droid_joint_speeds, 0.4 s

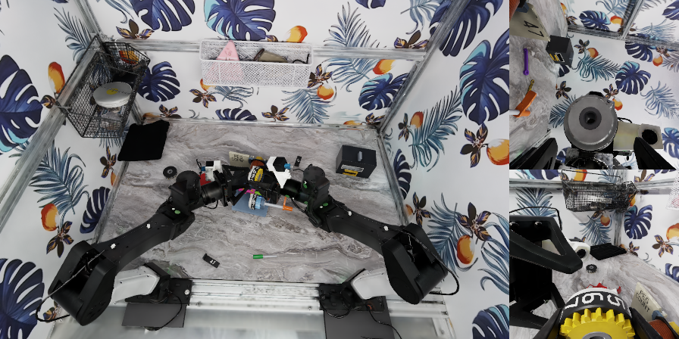R joints 35 82 41 35 -30 -3, 299 8 251, 41 91 -8, 91 -42 -1, 57. L joints -30 68 32 31 30 -97, 281 44 258, 50 -86 -8, 18 1 98, 70. Camera -144 17 936, 56 0 -83, 3 -100 2

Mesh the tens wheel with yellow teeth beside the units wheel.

[0.00, 0.00, 0.00, 0.00, 0.00, 0.00, 0.55, -0.05, 0.15, 0.07, 0.09, -0.05, -0.01, 0.24]
